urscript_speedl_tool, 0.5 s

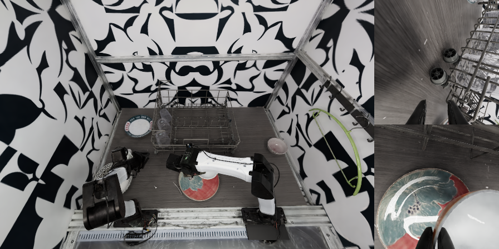R 44 759 328, 19 90 39, 97 -25 9, 5. L -233 826 428, 45 58 68, 28 -81 51, 23. Camera 888, 0 78 63, 100 0 0

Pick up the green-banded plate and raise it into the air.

speedl(in_tool([-0.022, -0.078, 0.037, 0.03, 0.00, -0.04]), a=5) # right
rq_move(255) # right
speedl(in_tool([0.103, 0.007, 0.039, -0.01, 0.31, -0.20]), a=5) # left
rq_move(185) # left
